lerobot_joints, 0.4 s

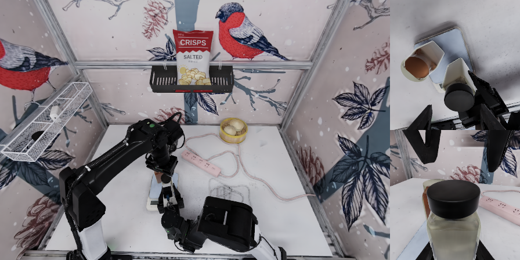R joints 74 126 49 72 59 3, 263 89 90, 96 26 -6, 26 -97 1, 43. L joints -36 107 107 -88 -1 -17, 284 97 184, 3 0 -100, -34 -94 -1, 56. Camera -88 -37 802, 70 2 -71, 2 -100 -1
{"right_j1.pos": 74.2, "right_j2.pos": 125.9, "right_j3.pos": 49.3, "right_j4.pos": 71.5, "right_j5.pos": 59.5, "right_j6.pos": 2.7, "right_grip.pos": 45, "left_j1.pos": -36.5, "left_j2.pos": 107.1, "left_j3.pos": 107.2, "left_j4.pos": -87.8, "left_j5.pos": -0.7, "left_j6.pos": -17.3, "left_grip.pos": 59}

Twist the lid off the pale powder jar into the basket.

{"right_j1.pos": 74.2, "right_j2.pos": 126.0, "right_j3.pos": 49.3, "right_j4.pos": 71.5, "right_j5.pos": 59.5, "right_j6.pos": 2.6, "right_grip.pos": 0, "left_j1.pos": -36.9, "left_j2.pos": 107.2, "left_j3.pos": 105.7, "left_j4.pos": -87.5, "left_j5.pos": -0.2, "left_j6.pos": -17.7, "left_grip.pos": 60}
